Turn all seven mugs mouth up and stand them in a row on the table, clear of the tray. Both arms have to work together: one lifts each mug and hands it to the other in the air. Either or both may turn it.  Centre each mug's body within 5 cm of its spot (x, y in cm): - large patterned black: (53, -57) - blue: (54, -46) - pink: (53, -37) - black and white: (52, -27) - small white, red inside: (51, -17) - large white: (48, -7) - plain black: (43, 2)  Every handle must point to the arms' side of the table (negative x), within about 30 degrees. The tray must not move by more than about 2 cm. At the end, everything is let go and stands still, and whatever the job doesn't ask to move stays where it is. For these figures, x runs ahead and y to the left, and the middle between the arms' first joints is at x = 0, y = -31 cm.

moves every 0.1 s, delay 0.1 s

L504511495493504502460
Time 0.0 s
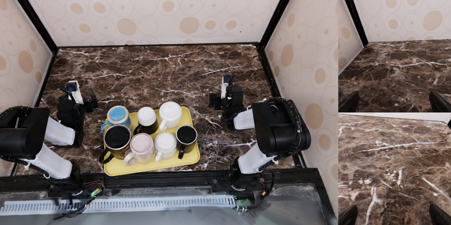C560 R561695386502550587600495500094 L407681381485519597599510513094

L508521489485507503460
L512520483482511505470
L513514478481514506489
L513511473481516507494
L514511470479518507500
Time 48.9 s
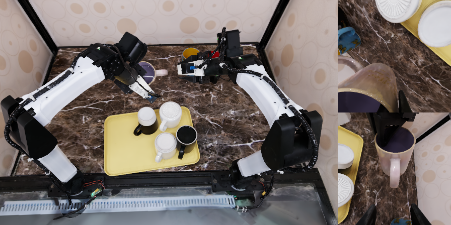C560 R511644374416546528492438578046 L475657369519590539431541440011

R500498501
hold
hold
hold
R488507505499501500508
R476513508499500500508
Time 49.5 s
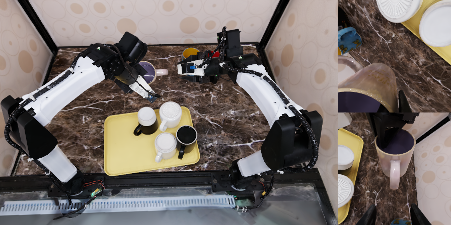C560 R511643373415546527492438578047 L475657369519590540431541441011

R467519513499500500505
R466526520498503500500
R471527523498505499500
R475525522499505499500
R484520519500505499500
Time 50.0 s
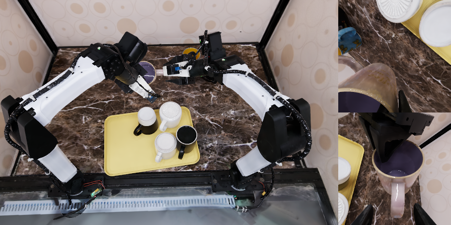C560 R498647374413545522489440579054 L475657369519590540431541441011

R492515517501505499500
R498511514502505499500
R500509511502505499500
R500511509501504498500
R500512508500504498500
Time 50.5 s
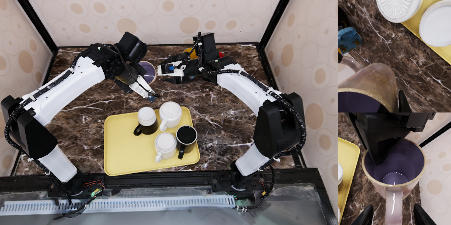C560 R494649377413544524491440579054 L475657369519590539431541441011

R501513507500503498500
R501512506500503498500
R501511504
R501507502
R500502501
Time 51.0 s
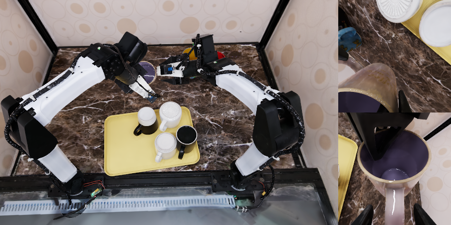C560 R494651379414545526492439579054 L475657369519590539431541441011

hold
hold
hold
R500500499499499500460
R500500499499500500460
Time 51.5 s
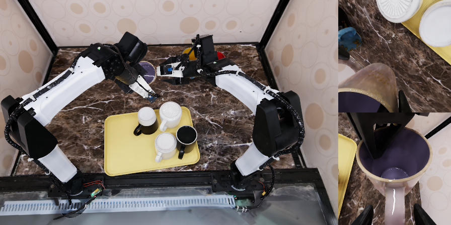C560 R494652379415545527493439579054 L475657369519590539431541441011

R500500499499500500465
R500500499500499500482
R500500499501498499484
R500500499501498499484
R498480502508497503484 L489512490494498505536
R496460505514496507490 L477524481488496511536
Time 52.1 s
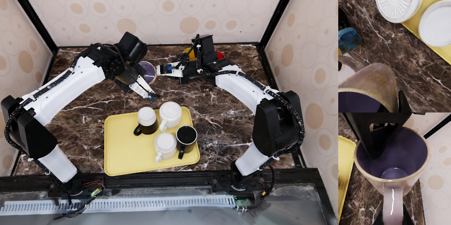C560 R494652379415545527494441580018 L475657369519590539430541441015

R498455512514499509490 L473516473486496512526
R500446521514503512490 L469507465484496513500
R506446529512511516490 L476483465488492505500
R512447537510519519490 L484460469492487497500
R519456541505528522490 L486473465490477489500
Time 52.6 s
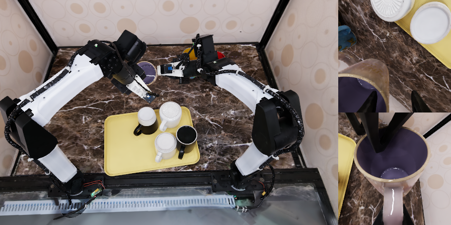C560 R495652380415546527494441580018 L472655366515592537431536437045

R525467539500534523490 L484494458486469484500
R527473536497539526490 L481525454480464483500
R528467537497543528490 L486541457477461481500
R525459539500546530490 L492546463478460479500
R524451542502547531490 L495544467480458477500
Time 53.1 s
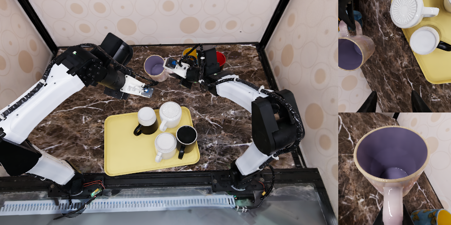C560 R504663390428546551532457584018 L469647357523589539465545418045

R518449543503548532490 L496540468481458475500
R515453544502548532490 L496537470482457474500
R510460545501548532490 L496538471483457474500
R506464547501547531490 L495539472483457475500
R496460545505543530490 L494541471483459477500
